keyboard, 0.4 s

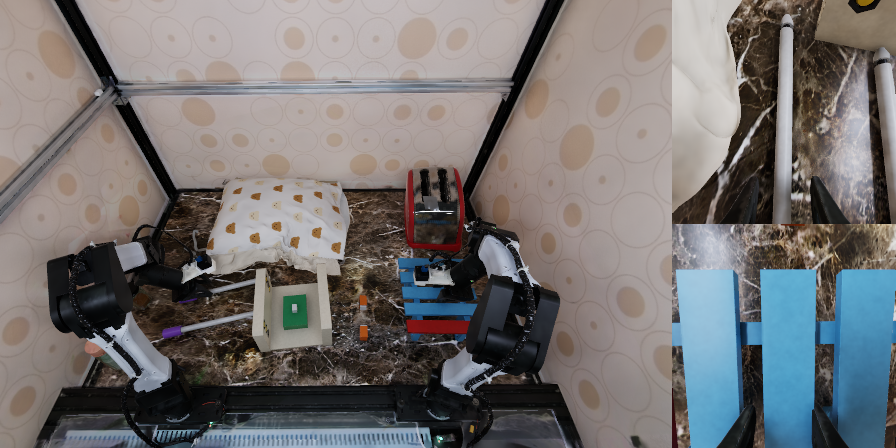R 277 759 398, -33 94 3, 2 -2 100, 40. L -378 826 450, 60 78 18, 31 -2 -95, 36. Camera 866, 0 76 64, 100 0 0

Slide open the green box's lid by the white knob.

R> r10 w1
